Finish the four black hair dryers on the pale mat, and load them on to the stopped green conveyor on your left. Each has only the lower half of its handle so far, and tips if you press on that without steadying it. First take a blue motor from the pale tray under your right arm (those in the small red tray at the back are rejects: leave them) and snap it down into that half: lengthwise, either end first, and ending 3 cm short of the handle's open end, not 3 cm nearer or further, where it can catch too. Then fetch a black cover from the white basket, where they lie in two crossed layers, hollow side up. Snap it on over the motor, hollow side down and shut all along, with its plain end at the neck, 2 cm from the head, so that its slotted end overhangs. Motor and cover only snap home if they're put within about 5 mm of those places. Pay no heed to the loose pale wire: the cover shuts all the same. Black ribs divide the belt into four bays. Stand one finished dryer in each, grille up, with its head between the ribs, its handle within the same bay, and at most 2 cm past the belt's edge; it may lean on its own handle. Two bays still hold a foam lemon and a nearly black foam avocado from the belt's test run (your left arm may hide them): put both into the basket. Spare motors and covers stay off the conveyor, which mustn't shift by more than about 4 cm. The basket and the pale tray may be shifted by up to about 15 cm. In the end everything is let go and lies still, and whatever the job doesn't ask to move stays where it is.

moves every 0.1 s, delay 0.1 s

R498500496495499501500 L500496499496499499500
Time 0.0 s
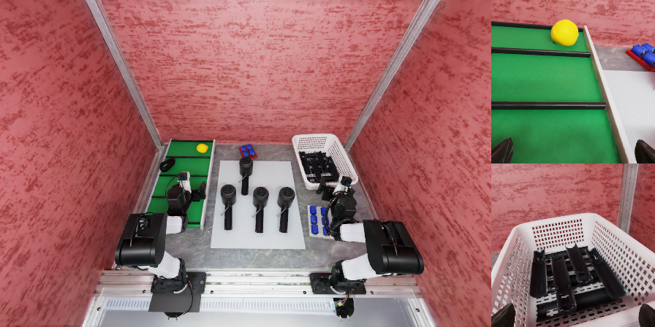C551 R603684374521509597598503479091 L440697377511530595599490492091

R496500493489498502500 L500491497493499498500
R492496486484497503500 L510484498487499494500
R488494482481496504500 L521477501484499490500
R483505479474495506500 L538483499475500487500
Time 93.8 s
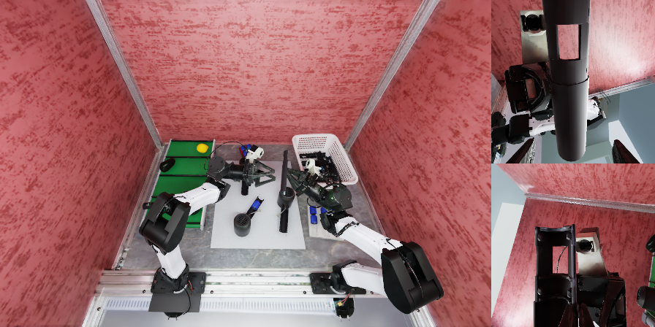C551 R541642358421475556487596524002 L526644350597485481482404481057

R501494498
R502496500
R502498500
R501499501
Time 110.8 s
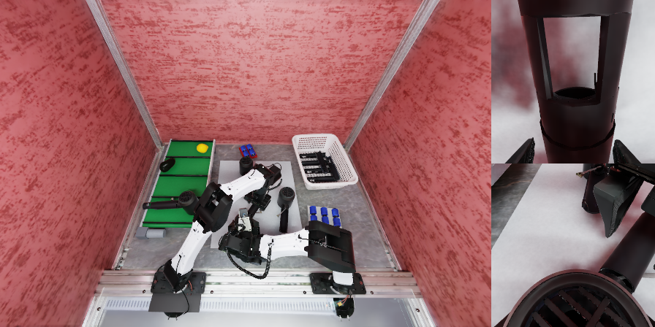C551 R500706337493550586599495511074 L513713358492600499583506444058

L504485503503499497500
L504487503502499497500
L502493501
hold
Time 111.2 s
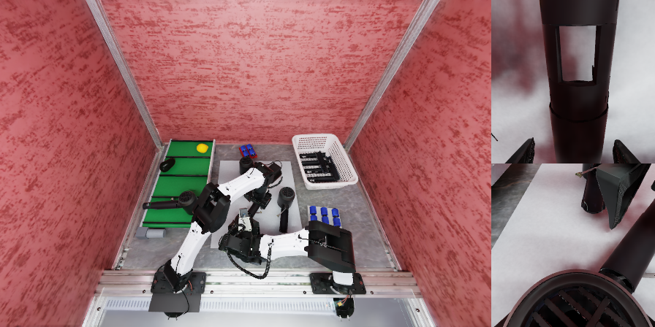C551 R500706337493550586599496511074 L514709359495600502583506445058

L500502499
L500503499
L500503499
L500503499
L500503499
L500503499
L500503499
L500503499
L500503499
R501496500499500500518 L501503498497501495500
R503491500499500500518 L503503496494502489500
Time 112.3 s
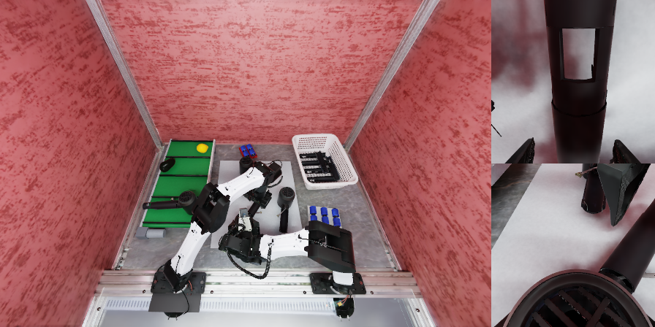C551 R500706337493550586599496511074 L514709359495600502584505445058

R505492500499500499516 L501503493491502485500
R504493500499500499500 L502498493491502482500
R499479496500500502500 L504493493492502479500
R495466493501500505500 L506493492492502478500
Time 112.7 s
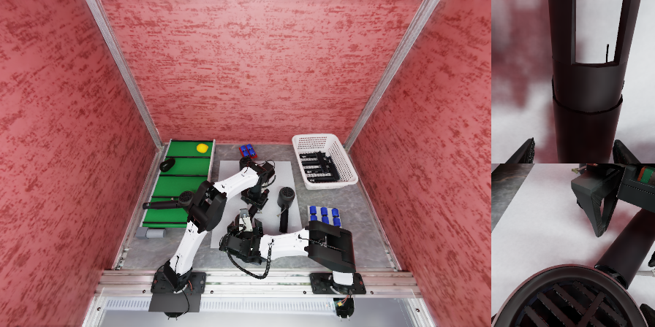C551 R503707336495552586599491511090 L511712356507599490584489448058

R494451491501501506500 L507494491491502478500
R494442488502501507500 L507495492491503478500
R502442487502501506500 L506496492491503479500
R512448486502501504500 L505496491491502479500
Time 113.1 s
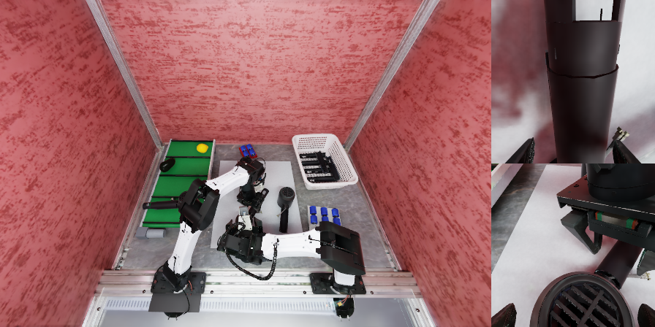C551 R501697334493551586599495511090 L510713354522596481582471451058

R543465487501504500500 L505496491493502481500
R569479488501506498500 L504495493494502483500
R579484492501511498500 L506494496497502487500
R575484497501515499500 L507493498500502491500
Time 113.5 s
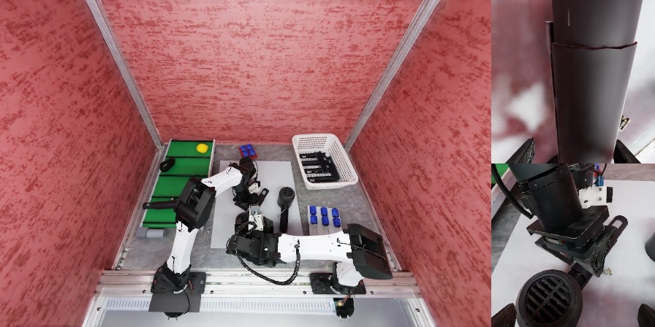C551 R518687329497552585600495507090 L508714351536589471577454456058

R529482506502516502500 L507493499501502493500
R497486512503515502500 L506493498501502495500
R486490511502511501500 L505494499501502496500
R492492507502507501500 L504495499502502496500
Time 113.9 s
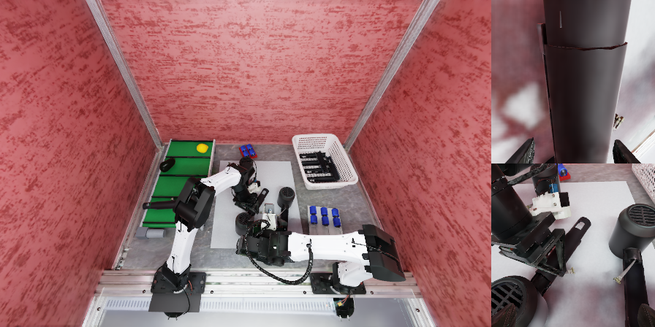C551 R521683330506552585600496495090 L509714351539588471576452456058

R505493503502504500500 L503495498501502497460
R506493503502502500500 L501497497500502499460
R503493503502502501500 L501488499500500500461
R502493503502501501500 L501479501499499500465
